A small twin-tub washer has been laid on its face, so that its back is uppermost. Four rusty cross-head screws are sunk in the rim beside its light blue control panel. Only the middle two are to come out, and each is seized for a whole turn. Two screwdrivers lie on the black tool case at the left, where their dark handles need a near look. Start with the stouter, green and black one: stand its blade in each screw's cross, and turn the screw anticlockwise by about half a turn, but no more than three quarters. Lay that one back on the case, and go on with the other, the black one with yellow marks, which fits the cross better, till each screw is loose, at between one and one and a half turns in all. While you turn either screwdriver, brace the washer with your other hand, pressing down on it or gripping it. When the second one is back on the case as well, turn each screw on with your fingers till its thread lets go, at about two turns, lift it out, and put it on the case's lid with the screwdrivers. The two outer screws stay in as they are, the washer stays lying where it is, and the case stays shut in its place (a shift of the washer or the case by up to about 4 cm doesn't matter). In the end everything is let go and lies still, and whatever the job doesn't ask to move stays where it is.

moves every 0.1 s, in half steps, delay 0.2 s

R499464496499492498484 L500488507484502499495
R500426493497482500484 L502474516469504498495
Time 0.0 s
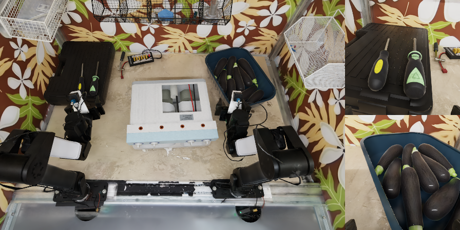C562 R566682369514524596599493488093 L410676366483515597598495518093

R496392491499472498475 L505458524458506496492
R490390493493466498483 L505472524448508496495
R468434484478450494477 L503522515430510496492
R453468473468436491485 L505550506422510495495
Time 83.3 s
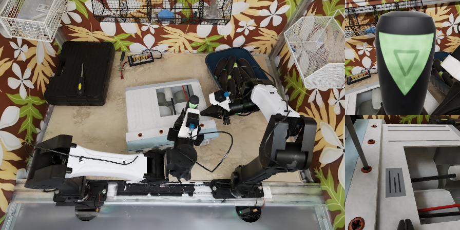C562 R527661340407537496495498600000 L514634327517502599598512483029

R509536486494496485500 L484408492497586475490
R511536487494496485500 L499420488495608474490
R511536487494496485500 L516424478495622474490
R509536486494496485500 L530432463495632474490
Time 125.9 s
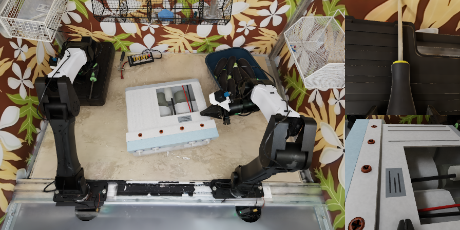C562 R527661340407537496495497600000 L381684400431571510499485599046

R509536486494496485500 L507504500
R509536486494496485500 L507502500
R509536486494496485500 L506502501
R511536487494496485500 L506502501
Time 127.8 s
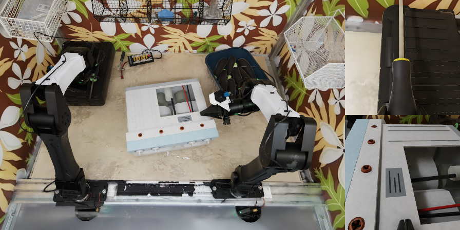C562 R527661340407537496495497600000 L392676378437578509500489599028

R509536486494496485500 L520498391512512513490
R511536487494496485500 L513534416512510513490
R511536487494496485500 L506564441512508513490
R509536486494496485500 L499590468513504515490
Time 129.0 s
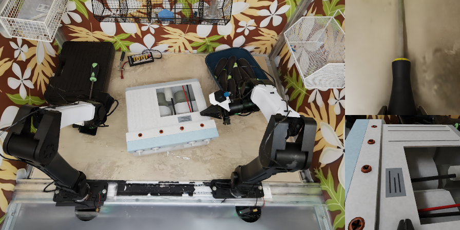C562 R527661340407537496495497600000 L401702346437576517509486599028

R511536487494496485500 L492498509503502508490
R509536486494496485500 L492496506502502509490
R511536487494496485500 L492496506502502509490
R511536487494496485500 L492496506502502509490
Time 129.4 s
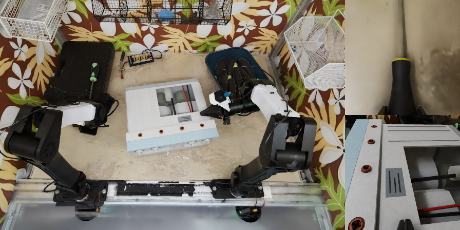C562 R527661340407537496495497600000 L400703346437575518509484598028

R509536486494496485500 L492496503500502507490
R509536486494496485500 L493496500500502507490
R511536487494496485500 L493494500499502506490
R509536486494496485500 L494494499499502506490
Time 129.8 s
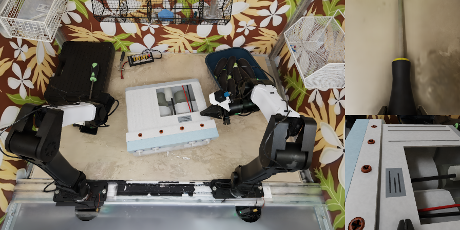C562 R527661340407537496495497600000 L400703347436575519509483598028

R511536487494496485500 L494494499
R511536487494496485500 L494494499
R509536486494496485500 L494494499
R509536486494496485500 L496496498
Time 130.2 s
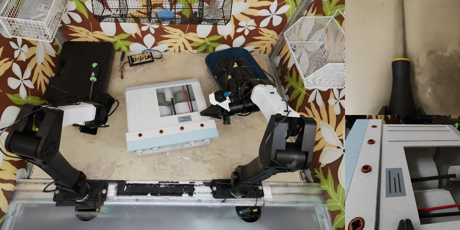C562 R527661340407537496495497600000 L400703347436574519510483598028

R509536486494496485500 L496496498
R509536486494496485500
R511536487494496485500
R511536487494496485500
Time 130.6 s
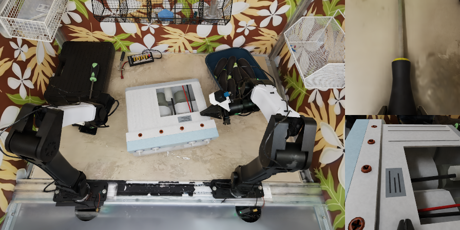C562 R527661340407537496495497600000 L400703347435573519510483598028

R509536486494496485500 L500498500500500500523
R509536486494496485500 L500498500500500500523
R511536487494496485500 L500498500500500500520
R511536487494496485500
R509536486494496485500
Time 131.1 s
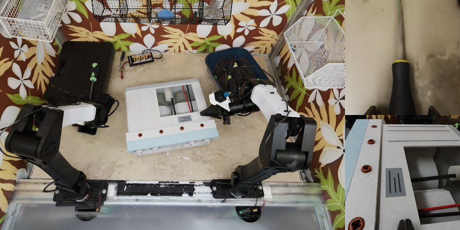C562 R527661340407537496495497600000 L399702347434573520511483598049

R509536486494496485500
R511536487494496485500 L503474498
R509536486494496485500 L502446496
R509536486494496485500 L504430499487522492506
R509536486494496485500 L508426504475544486506
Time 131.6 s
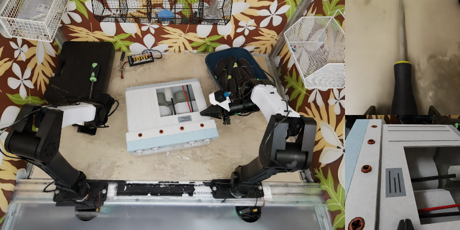C562 R527661340407537496495497600000 L399701346434572519511484598049

R511536487494496485500 L512450503452578478500
R509536486494496485500 L516476501434604474500
R509536486494496485500 L521494505426622470500
R509536486494496485500 L530500510424634467500
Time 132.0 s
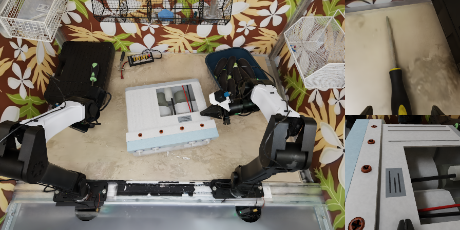C562 R527661340407537496495497600000 L399690346442578524530494595055

R511536487494496485500 L534500512428642466500
R509536486494496485500 L535500514432648468500
R511536487494496485500 L534508510437652472500
R509536486494496485500 L532512506442656475500
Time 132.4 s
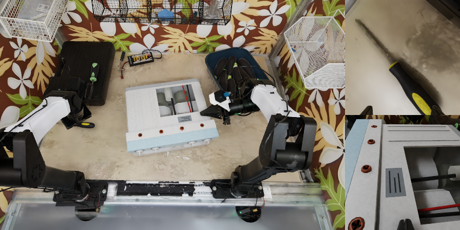C562 R527661340407537496495497600000 L398688346465592517578518560055

R511536487494496485500 L528510504453658477500
R511536487494496485500 L523508508462658478500
R509536486494496485500 L519508509471658481500
R509536486494496485500 L514508512480658483500
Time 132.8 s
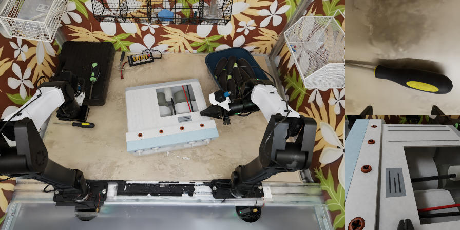C562 R527661340407537496495497600000 L399689346482598506598518488055

R511536487494496485500 L512508513484660482500
R511536487494496485500 L510508517489660481500
R509536486494496485500 L511510519490660480500
R509536486494496485500 L511510519490660480500
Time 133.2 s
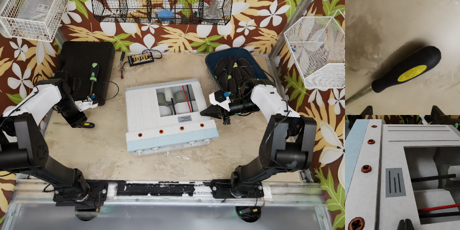C562 R527661340407537496495497600000 L399690345490599500563507422055

R509536486494496485500 L513508518494616482500
R509536486494496485500 L516504518498572484500
R511536487494496485500 L516502515502536486500
R511536487494496485500 L516500515504516485500
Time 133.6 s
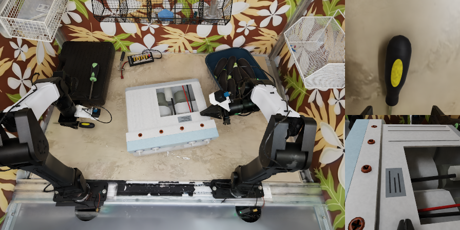C562 R527661340407537496495497600000 L398692345493600497500497400055

R511536487494496485500 L516500515504508485500
R509536486494496485500 L516500515505502486500
R509536486494496485500 L515500514503500488500
R511536487494496485500 L512502509501498492500
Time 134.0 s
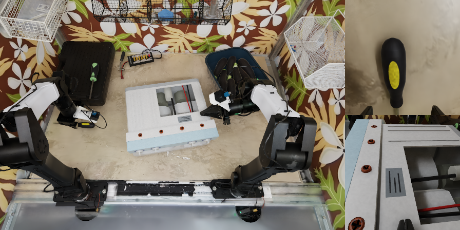C562 R527661340407537496495497600000 L399692346496600498489497401055

R509536486494496485500 L506502508
R509536486494496485500
R509536486494496485500
R509536486494496485500
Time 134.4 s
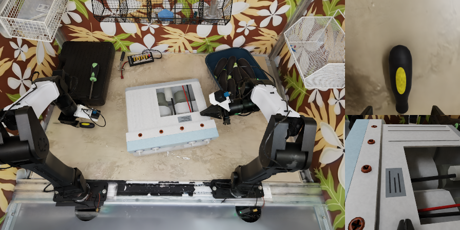C562 R527661340407537496495497600000 L400692347500600498488498401055

R511536487494496485500
R511536487494496485500 L497518500
R509536486494496485500 L497538500501496502500
R509536486494496485500 L499554498
R509536486494496485500 L500564493
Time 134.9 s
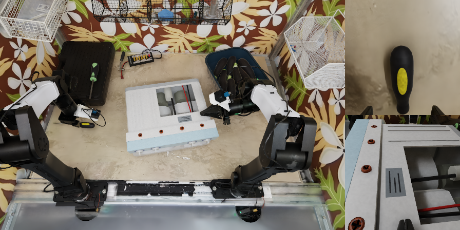C562 R527661340407537496495497600000 L400692348500600499488499401055

R509536486494496485500 L499558498501496502494
R511536487494496485500 L498550501502498503494
R511536487494496485500 L498538501502498503493
R509536486494496485500 L497532500
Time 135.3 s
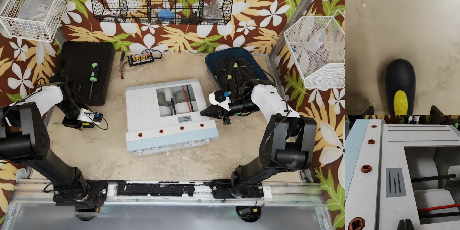C562 R527661340407537496495497600000 L400700347500600498489498401051

R509536486494496485500 L499522498
R511536487494496485500 L498516494
R511536487494496485500 L500512490
R509536486494496485500 L501512487
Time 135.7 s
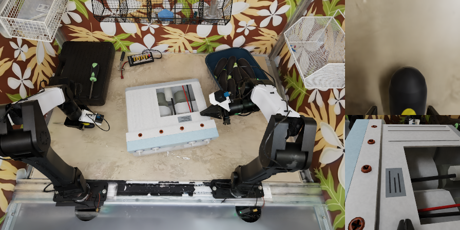C562 R527661340407537496495497600000 L400704348500600500489500401046

R509536486494496485500 L501512487
R511536487494496485500 L501510487
R511536487494496485500 L500508490
R509536486494496485500 L499504496
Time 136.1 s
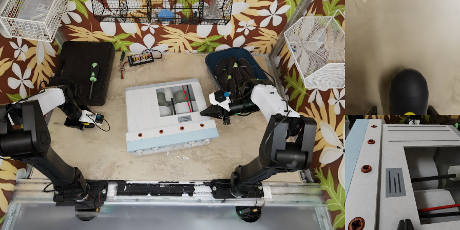C562 R527661340407537496495497600000 L400704348500600500490500401046

R509536486494496485500 L499504496
R509536486494496485500 L498504497
R509536486494496485500 L498500497498500501460
R509536486494496485500 L498498497498500501460
R511536487494496485500 L504446495498500501474
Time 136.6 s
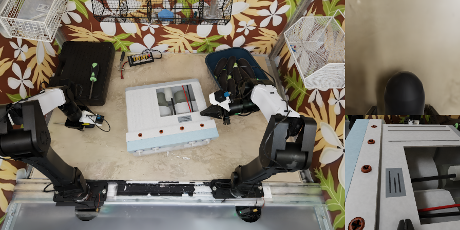C562 R527661340407537496495497600000 L400705348500600500490500400036

R509536486494496485500 L508396494498500501474
R511536487494496485500 L517348503502498499474
R509536486494496485500 L521318512509498498490
R509536486494496485500 L542324514511494492490
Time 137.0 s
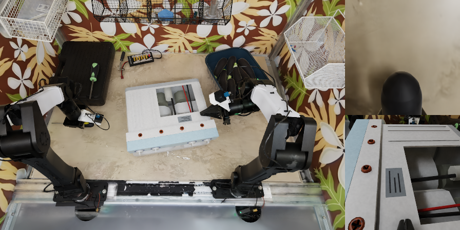C562 R527661340407537496495497600000 L400699348500600498491498400026

R511536487494496485500 L558340507508492484490
R509536486494496485500 L579358519514486475490
R509536486494496485500 L591366533521482467490
R511536487494496485500 L606378546528480460490
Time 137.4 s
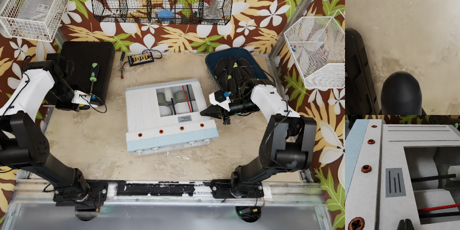C562 R527661340407537496495497600000 L405673355502600509494509401026

R509536486494496485500 L616388556530480453490
R509536486494496485500 L628396560530480446490
R509536486494496485500 L637398561531482440490
R511536487494496485500 L641394558527486435490
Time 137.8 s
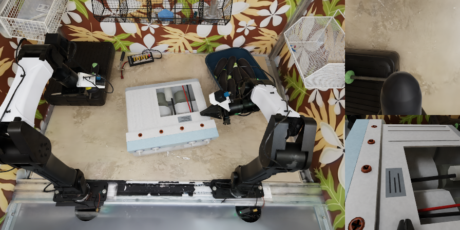C562 R527661340407537496495497600000 L420655363516596523504523403026

R509536486494496485500 L645386555528490433490
R509536486494496485500 L644374548526494431490
R511536487494496485500 L644366538525498429490
R509536486494496485500 L644358524520504429490
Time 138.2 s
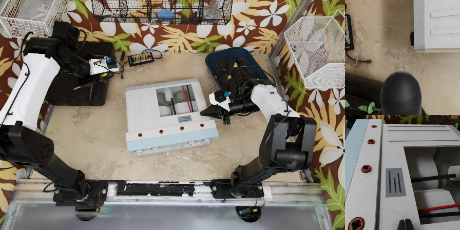C562 R527661340407537496495497600000 L439644369538586534518529406026

R511536487494496485500 L641352513517508428490
R511536487494496485500 L645356495513516426490
R511536487494496485500 L648364478509522424490
R509536486494496485500 L651382452504532420490
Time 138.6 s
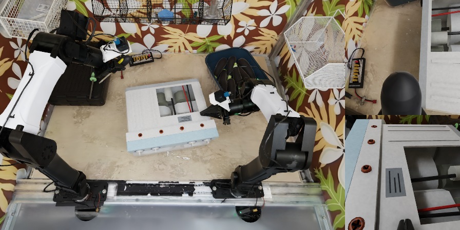C562 R527661340407537496495497600000 L460628372562569538527527408026

R509536486494496485500 L651394432501538420490
R509536486494496485500 L637402402498546422490
R511536487494496485500 L625388383499552421490
R511536487494496485500 L604380364500560426490
